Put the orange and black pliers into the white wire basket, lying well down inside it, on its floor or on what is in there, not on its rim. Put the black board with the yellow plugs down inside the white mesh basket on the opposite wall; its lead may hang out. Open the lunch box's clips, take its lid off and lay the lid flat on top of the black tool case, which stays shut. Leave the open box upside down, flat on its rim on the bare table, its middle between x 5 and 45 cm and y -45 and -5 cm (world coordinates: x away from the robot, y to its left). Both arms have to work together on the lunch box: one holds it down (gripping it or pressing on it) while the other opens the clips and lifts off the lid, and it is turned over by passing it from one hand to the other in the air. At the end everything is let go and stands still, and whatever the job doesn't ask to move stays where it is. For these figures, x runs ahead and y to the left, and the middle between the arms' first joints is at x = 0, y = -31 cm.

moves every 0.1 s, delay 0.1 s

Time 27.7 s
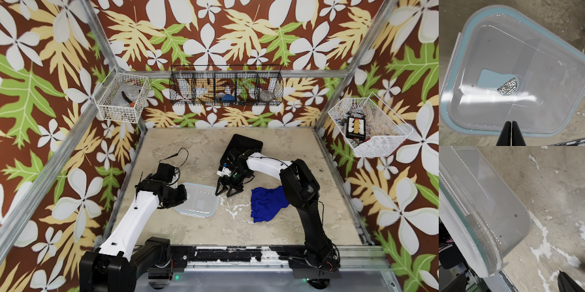C551 R501704337439565454561575526083 L461693328531593521589464526000

R495479483512478539500 L525490519495477485500
R495483488508485530500 L522491515497485489500
R495485494504491521500 L516491512500492492500
R496487497502495515500 L510491511501496494500
R495487499500498511500 L506491510502497496500
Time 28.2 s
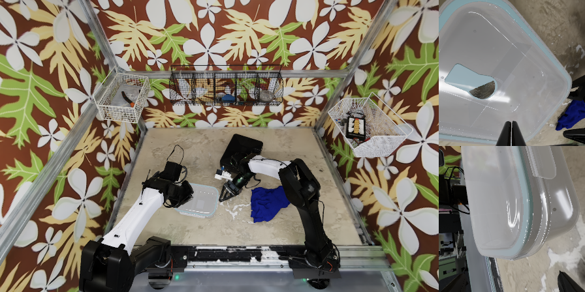C551 R502703331433551446528585545083 L467693331536591522577458548000

R495487499499499510500 L506491509502499497500
R495487500499499509500 L506491509502499497500
R495487500499499509500 L505491509503500497500
R496488500499500507500 L504493507502500497500
R496490501499500505500 L503496503
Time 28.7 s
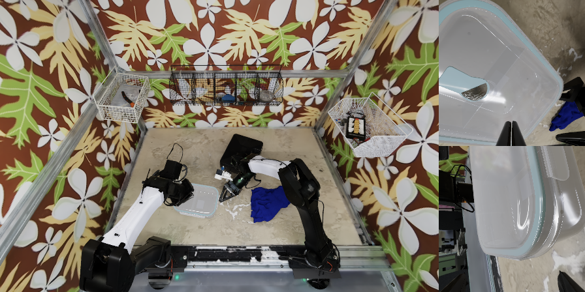C551 R501702331431548445523586546083 L468691333538590523575456549000

R497493501500500503500 L502498501
R498495501
R499497501
R499497502
R499498502
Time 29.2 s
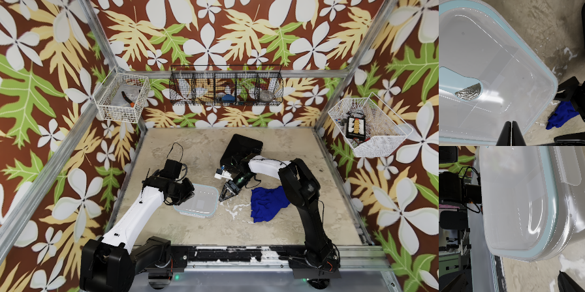C551 R501701331430544444520587544083 L469691333539589524574454549000

R499498502
R499498502
R499498502
R500498501
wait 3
L503506501500501501500
L506511502500502501500
L510519504500503501500
L511526504500504501500
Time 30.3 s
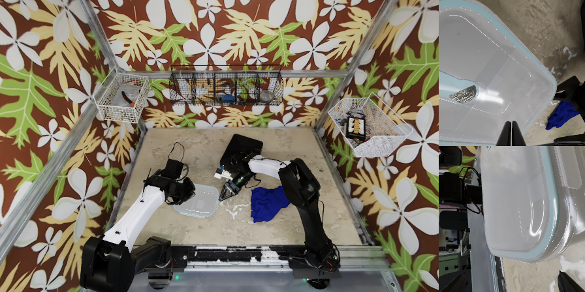C551 R500700331430544444520587545083 L471691334540589523575454547000

L507529501
L503527499
L499522499
L498520498
L495519492497500503500
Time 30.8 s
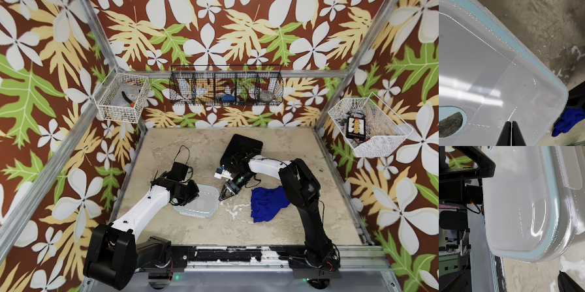C551 R500700331430544445520587545083 L473699335541589522576454545000

L491519487494499505500
L484524474488499510500
L477530463482498514500
L466539447475498519500
L455548430467497525500
L450552422464497528500
L446556413460497530500
L447554414461497530500
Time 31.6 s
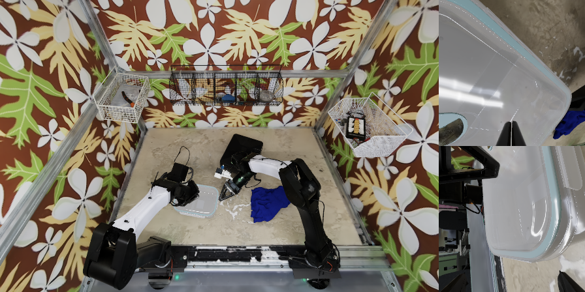C551 R500700331430545445520587546083 L473700335541589522576454545000

L448551417462497529500
L448551417462497529500
L448551417462498529500
L448551417462498529500
L448551417462497529500
L448551417462497529500
L448551417462497529500
R495501498500501500500 L448551417462497529500
R490502496500503500500 L448551417462498529500
R484502495500504501500 L448551417462498529500
R479500495501505501500 L448551417462497529500
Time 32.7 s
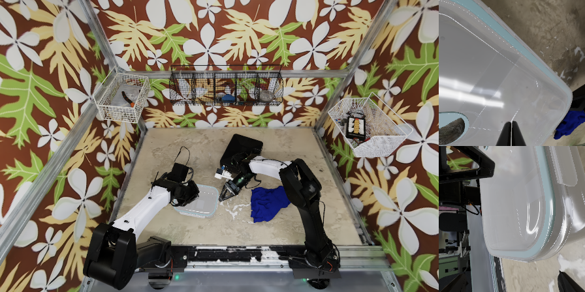C551 R500701331429545446522587544083 L473700335540589522577454545000

R476499495501505502500 L448551417462497529500
R476499496501505502500 L448551417462497529500
R481493501502504504500 L448551417462497529500
R485486504503502505500 L448551417462498529500
R486469506504500511500 L448551417462498529500
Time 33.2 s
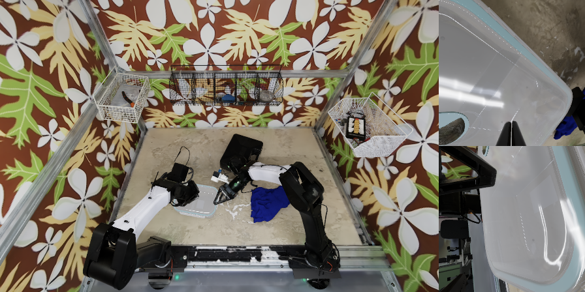C551 R495701328426544449524588542083 L473700335540589522577454545000

R485455504505497516500 L448551417462497529500
R484450503505496519500 L448551417462497529500
R482443504506495522500 L449551417462497528500
R485445503505495521500 L449551417462498528500
R489446502505496521500 L449551417462498528500
R494448501504496520500 L449551417462497528500
R499450499503496518500 L449551417462497528500
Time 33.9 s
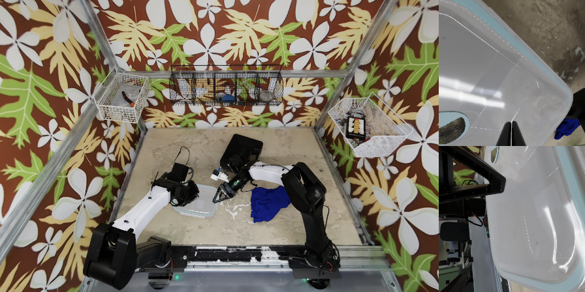C551 R494699328425544451524587542083 L473700335540589522577455545000

R500451498502496518500 L449552417463497528500
R501452497502496518500 L449552418463498528500
R498454496503495518500 L450551418463498528500
R496458496503495518500 L450551419463498527500
R496467494502495516500 L450551419463498527500
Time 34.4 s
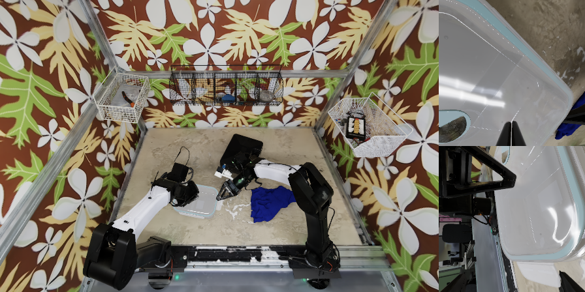C551 R498694329423542452522588543083 L473700335539589522577455546000

R498475493500495513500 L450551419463498527500
R499476493499496511500 L450551419463498527500
R500476492499496510500 L451551419463498527500
R499478490498497504500 L451551419463498527500
R497480489497498498500 L450551419463498527500
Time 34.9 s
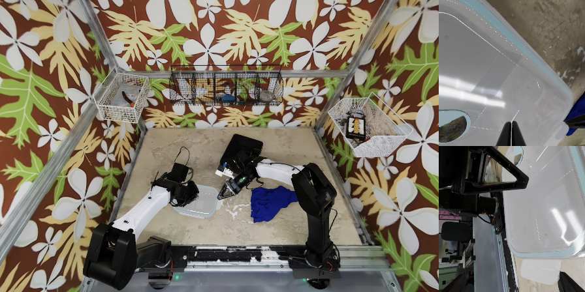C551 R499691329422541453518587545083 L473700335539589522577455546000

R495483489497499495500 L450551419463497527500
R493487491498499493500 L450551419463497527500
R500492497499500494500 L451551419463497527500
R507494501500500496500 L451551419463498527500
R514495503 L450551419463498527500
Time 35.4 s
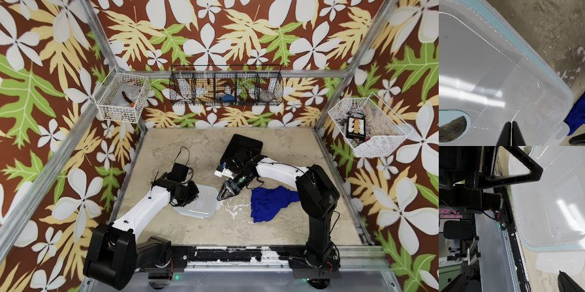C551 R499687326425544450523588542083 L473700335539589522577455546000

R516495505 L450551419463498527500
R512495506 L451551419463497527500
R506495503503499502500 L450551419463497527500
R500495501503498502500 L450551419463498527500
R498495500502499502500 L450551419463498527500
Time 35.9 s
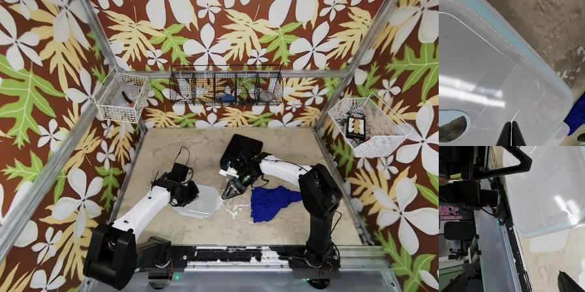C551 R504687327425545451525587541083 L473700335539589522577455546000

R498496500 L451551419463497527500
R497496501 L450551419463497527500
R498497501 L450551419463497527500
R498497501 L450551419463498527500
R498497502 L450551419463497527500
R498497501 L451551419463497527500
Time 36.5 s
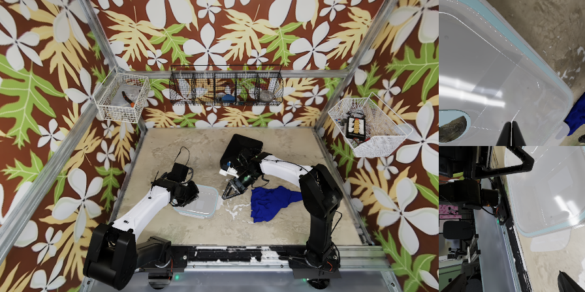C551 R504686327425545451524587542083 L473700335539589522577455546000

R498498501 L450551419463497527500
L450551419463498527500
L450551419463498527500
L450551419463497527500
R493498520496510499500 L451551419463497527500
R487497540492520498500 L451551419463497527500
R479505552489524499500 L450551419463498527500
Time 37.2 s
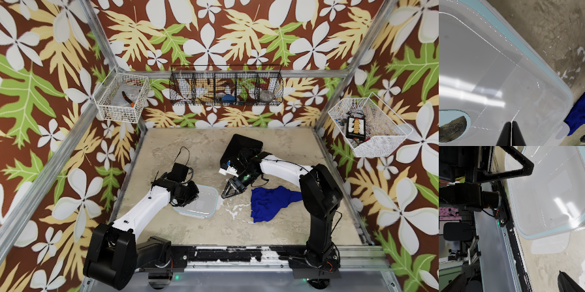C551 R503686329424545453526588541083 L473700335539589522577455546000

R474514556488524499500 L450551419463498527500
R468522557486523499500 L450551419463498527500
R463530557483523499500 L450551419463497527500
R460535546482521498500 L451551419463497527500
R458535537482519499500 L451551419463497527500
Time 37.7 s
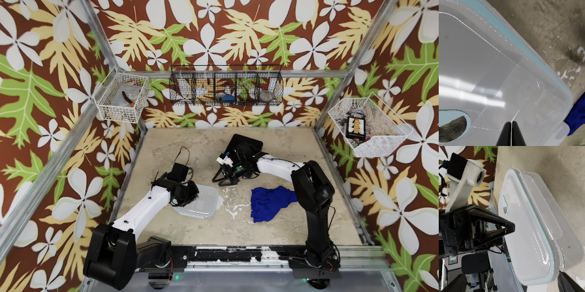C551 R493689347414539469535592519083 L473700335539589522577455546000

R464531517487513499500 L450551419463498527500
R470528501491508498500 L450551419463498527500
R477521493495505498500 L450551419463497527500
R483520490497504498500 L451551419463497527500
R490523492498504498500 L451551419463497527500
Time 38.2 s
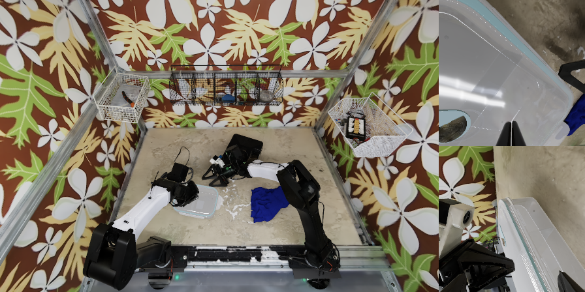C551 R481695350411536473536593504083 L473700335539589522577455546000

R493523491497503497500 L450551419463498527500
R492504491499500502500 L450551419463498527500
R491485491502497506500 L450551419463498527500
R490465491505494512500 L451551419463497527500
R488446491508492516500 L451551419463497527500
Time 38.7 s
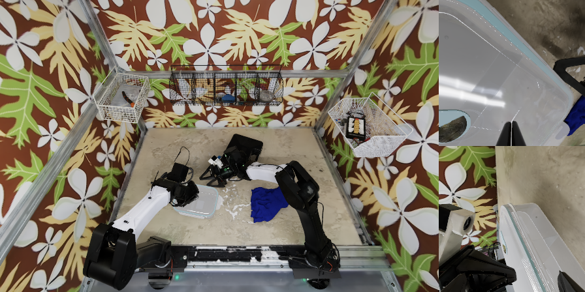C551 R479694351409535477535594506083 L473700335539589522577455546000

R489448492508493515500 L450551419463497527500
R491457494507494513500 L450551419463498527500
R496475504506498508500 L450551419463498527500
R500488513504501505500 L451551419463497527500
R501492517504502503500 L451551419463497527500
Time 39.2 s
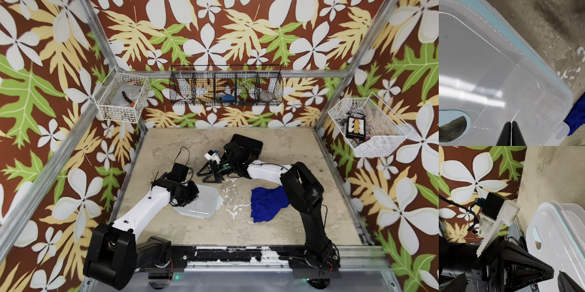C551 R476681349407525473522596514083 L473700335539589522577455546000

R501494518504502503500 L450551419463497527500
R502498516503502502500 L450551419463498527500
R503504513 L450551419463498527500
R502508509 L451551419463497527500
R502508508 L451551419463497527500
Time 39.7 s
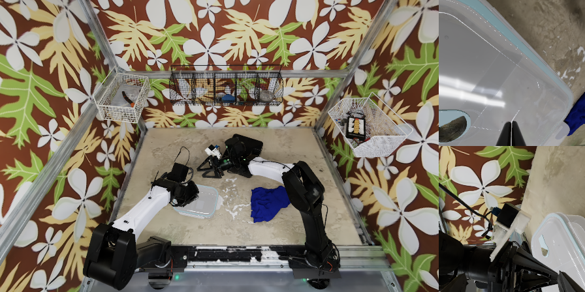C551 R477677353406523475519597517083 L473700335539589522577455546000

R501508509 L450551419463497527500
R502509510 L450551419463498527500
R502515506495502493500 L450551419463498527500
R502522502490503487500 L451551419463497527500
R504528501486504483500 L451551419463497527500
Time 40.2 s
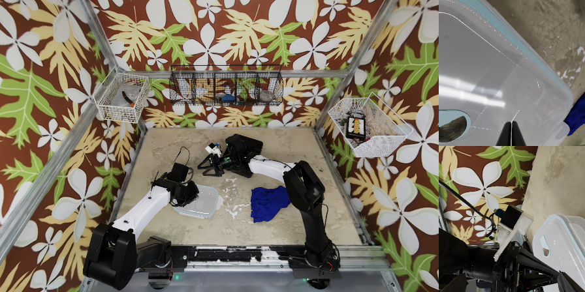C551 R477675354406525475521596516083 L473700335539589522577455546000

R507532502485506481500 L450551419463497527500
R512533508488505485500 L450551419463498527500
R516533513492504489500 L450551419463498527500
R512529512496503492500 L451551419463497527500
R508526512498503495500 L451551419463497527500
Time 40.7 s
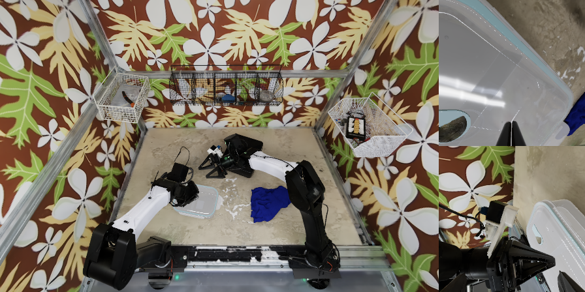C551 R480678354410534473534594504083 L473700335539589521577455546000

R503523508498502496500 L450551419463497527500
R500521507499501497500 L450551419463498527500
R500521507499501497500 L451551419463498527500
R499520506499501497500 L451551419463497527500
R500518504499501497500 L450551419463497527500
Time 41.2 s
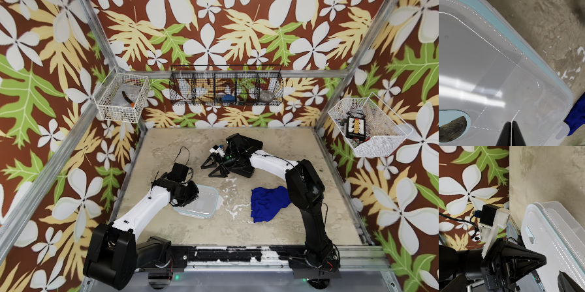C551 R482680356410536474536593502083 L473700335539589521577455546000

R500510503 L450551419463497527500
R500503502 L450551419463498527500
L451551419463497527500
L451551419463497527500
L450551419463497527500
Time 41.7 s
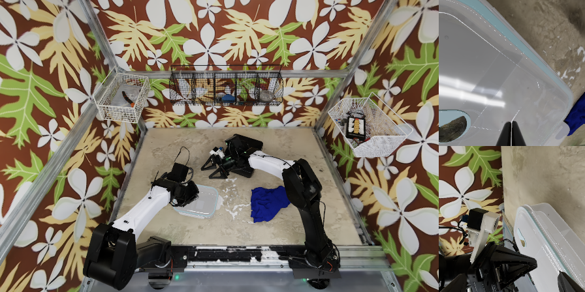C551 R482684356411538474539592501083 L473700335539589521577455546000

R503504512505503503500 L450551419463498527500
R506508524511505505500 L451551419463498527500
R508526515510504504500 L451551419463497527500
R510544502506502501500 L450551419463497527500
R502547480497499498500 L450551419463497527500
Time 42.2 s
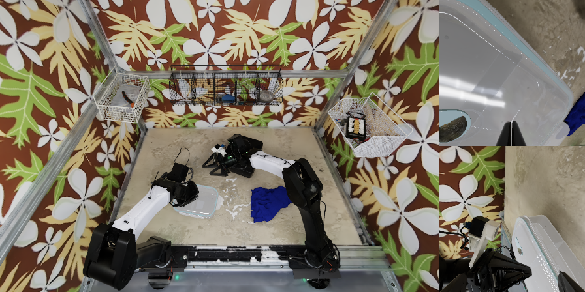C551 R484686361409536480536593507083 L473700335539589521577455546000

R494540469491496497500 L451551419463498527500
R487522469493496499500 L451551419463498527500
R484510472496497500500 L450551419463497527500
R487507477497499501500 L450551419463497527500
R489507481 L451551419463497527500
